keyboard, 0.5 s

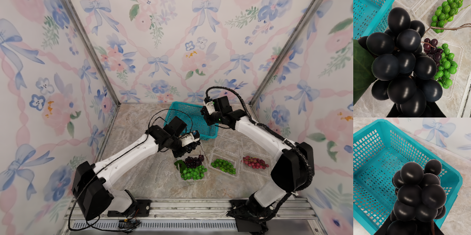R 190 601 492, -22 74 63, 91 -8 40, 32. L 42 617 290, 46 87 17, 33 1 -94, 24. Camera 797, 0 78 63, 100 0 0

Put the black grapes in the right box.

R> d39 f1 s42 k4 e20 j1 x8 L> x7
